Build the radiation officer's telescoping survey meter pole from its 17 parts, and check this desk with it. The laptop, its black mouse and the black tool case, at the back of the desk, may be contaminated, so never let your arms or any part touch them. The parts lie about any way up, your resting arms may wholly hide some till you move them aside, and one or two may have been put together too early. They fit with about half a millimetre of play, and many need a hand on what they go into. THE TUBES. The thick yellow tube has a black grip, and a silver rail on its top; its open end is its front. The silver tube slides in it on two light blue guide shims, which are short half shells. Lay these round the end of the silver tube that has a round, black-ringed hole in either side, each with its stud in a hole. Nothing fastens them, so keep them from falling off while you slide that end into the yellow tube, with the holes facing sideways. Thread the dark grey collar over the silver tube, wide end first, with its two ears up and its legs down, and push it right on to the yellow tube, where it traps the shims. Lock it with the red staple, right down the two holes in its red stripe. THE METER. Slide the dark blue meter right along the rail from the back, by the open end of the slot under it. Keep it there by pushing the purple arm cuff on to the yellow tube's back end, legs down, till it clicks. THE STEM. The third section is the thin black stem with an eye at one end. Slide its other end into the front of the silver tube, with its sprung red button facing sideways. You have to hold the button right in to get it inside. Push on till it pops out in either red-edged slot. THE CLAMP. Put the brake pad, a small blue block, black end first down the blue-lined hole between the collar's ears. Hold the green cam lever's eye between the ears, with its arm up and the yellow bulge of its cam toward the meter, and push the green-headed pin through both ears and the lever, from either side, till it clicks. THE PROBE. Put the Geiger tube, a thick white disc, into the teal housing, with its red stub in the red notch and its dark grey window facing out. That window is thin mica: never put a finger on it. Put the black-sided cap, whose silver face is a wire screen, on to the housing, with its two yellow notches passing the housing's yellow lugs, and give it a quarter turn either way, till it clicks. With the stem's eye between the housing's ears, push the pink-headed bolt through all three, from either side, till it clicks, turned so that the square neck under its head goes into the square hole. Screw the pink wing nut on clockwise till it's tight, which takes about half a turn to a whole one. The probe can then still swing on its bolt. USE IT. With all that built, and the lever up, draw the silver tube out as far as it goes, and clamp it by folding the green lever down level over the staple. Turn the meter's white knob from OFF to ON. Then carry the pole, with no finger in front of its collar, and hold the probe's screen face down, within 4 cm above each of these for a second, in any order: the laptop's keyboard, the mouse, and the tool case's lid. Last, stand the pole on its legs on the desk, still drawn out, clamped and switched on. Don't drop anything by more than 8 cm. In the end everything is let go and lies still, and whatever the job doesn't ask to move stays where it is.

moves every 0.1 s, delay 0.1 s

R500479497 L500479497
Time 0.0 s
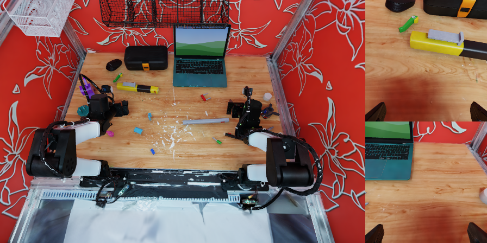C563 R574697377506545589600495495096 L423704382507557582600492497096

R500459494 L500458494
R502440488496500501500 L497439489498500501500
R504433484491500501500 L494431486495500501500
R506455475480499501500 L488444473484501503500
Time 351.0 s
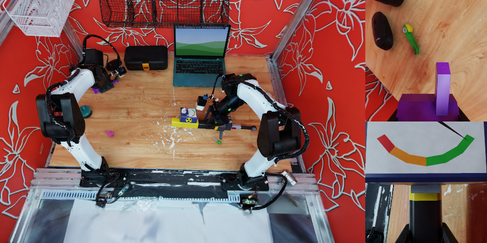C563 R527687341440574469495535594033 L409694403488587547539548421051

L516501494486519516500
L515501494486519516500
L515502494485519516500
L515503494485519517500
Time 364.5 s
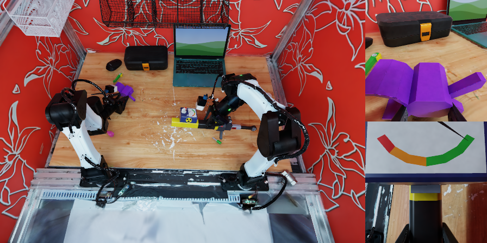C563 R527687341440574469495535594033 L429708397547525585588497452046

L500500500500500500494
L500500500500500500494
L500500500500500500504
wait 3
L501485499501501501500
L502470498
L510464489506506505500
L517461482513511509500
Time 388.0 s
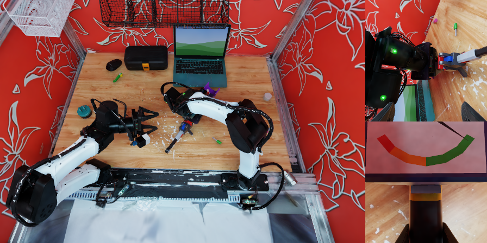C563 R518704360525590535583499444033 L480675340594525522483593469076

R498493506504500500490
R498494505503500501490
R497495504
R496495503
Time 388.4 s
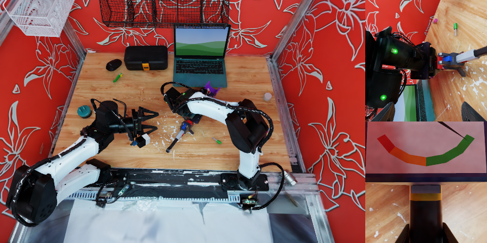C563 R519704360527589537583498444033 L480675340594525522483593469076

R496496503
R497496503
R497496502
R498497501
R499497501
R499498500
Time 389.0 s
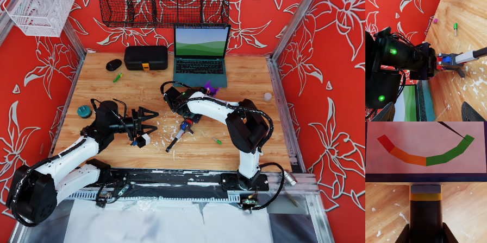C563 R518703361526589537583499444033 L480675340594525522483593469076

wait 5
R500502501
R500505501
R500507501501500500490
R501510501
R502513500501501499490
R504515499
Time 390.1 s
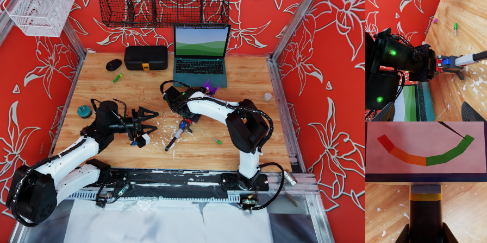C563 R517703362524589539583502444033 L480675340594525522483593469076

R505515497500501497490
R506514496499501497490
R506513496498501496490
R507513496498501496490
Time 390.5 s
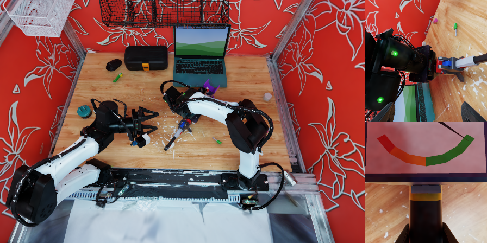C563 R517703363524588541582504443033 L480675340594525522483593469076

R507513496498501496490
R507513496498501497490
R505511497498501497490
R502508498
R500504500
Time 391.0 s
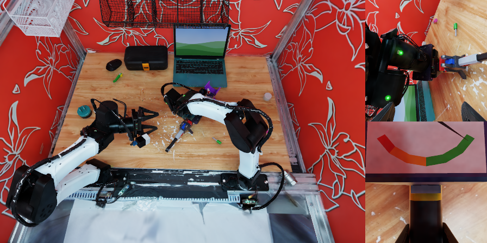C563 R518706362526588539582501443033 L480675340594525522483593469076

hold
hold
hold
R500500500500500500514
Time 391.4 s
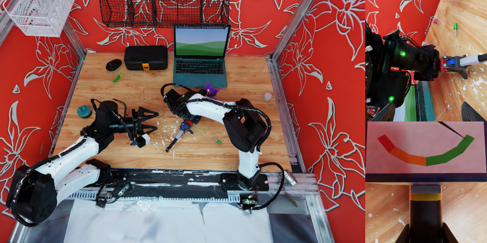C563 R519707362527588539582501442033 L480675340594525522483593469076

R500500500500500500513
R499501498499500501510
R496505493495499503500
R495506491494499504500
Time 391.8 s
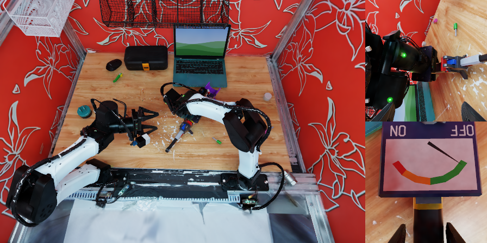C563 R520705365530584544581501442045 L480675340594525522483593469076

R495507491494499504500
R493494488494499504500
R492480486495499503500
R492467485496500502500
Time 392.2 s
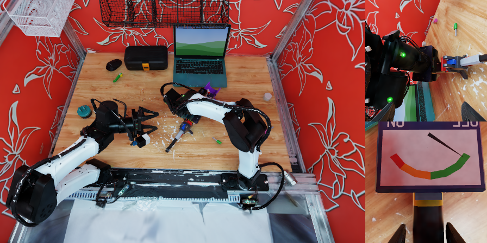C563 R519705363529586542581501442045 L480675340594525522483593469076

R492459484497499502500
R497471485
R502486487496500499500
R505499489496500498500
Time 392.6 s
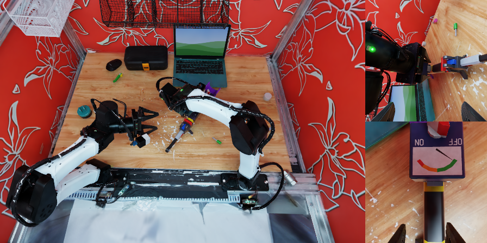C563 R515694362526587543582504443045 L480675340594525522483593469076

R503502491496500499500
R500502493
R500502494
R500501495
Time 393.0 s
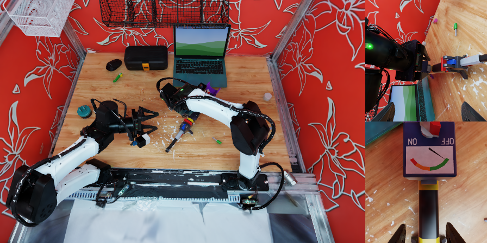C563 R516694360527587541582502442045 L480675340594525522483593469076

R500501496
R500500498
hold
hold
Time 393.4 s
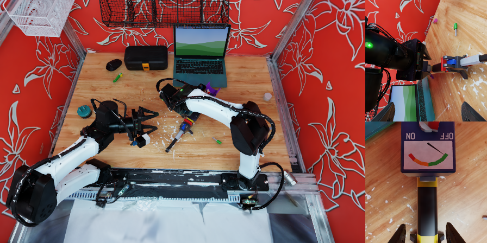C563 R516694359526588539582501442045 L480675340594525522483593469076

hold
hold
R515496500 L496501511496496500460
R529492500 L493501522492492500460
R539489500 L490502530490489500467
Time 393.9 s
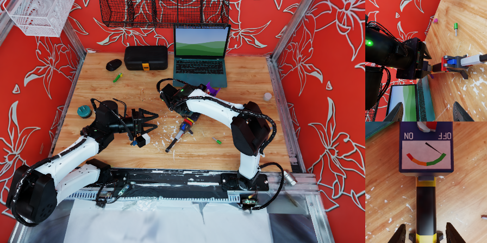C563 R518694358526588539582501443045 L480675341594525523483593468048

R532494499500493500485 L487504538487485501487
R521502496500485499485 L485506541485483501493
R509508495499483499491 L488506534487485501500
R505509496500481499500 L485509534486485501500
